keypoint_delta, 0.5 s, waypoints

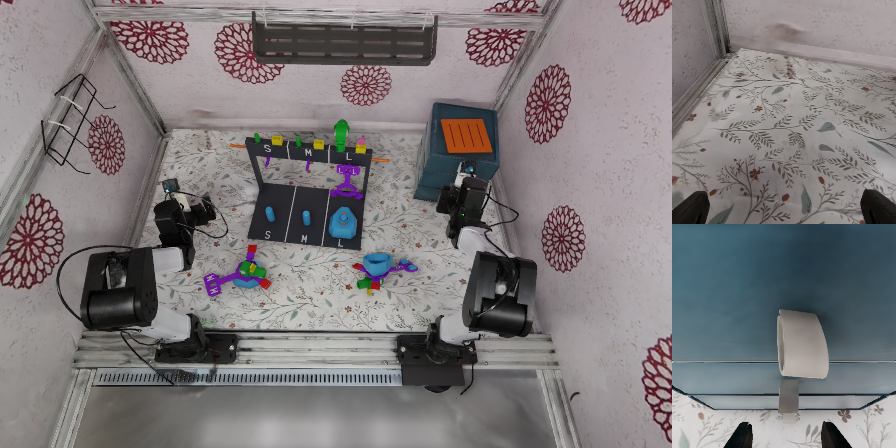R 349 838 563, 15 53 83, 98 0 -17, 41. L -401 859 541, -15 37 92, 98 -6 19, 93. Camera 972, 1 88 48, 100 -2 0

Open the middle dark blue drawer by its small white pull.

R505515524505499499496499501 L543448498560535456556525519
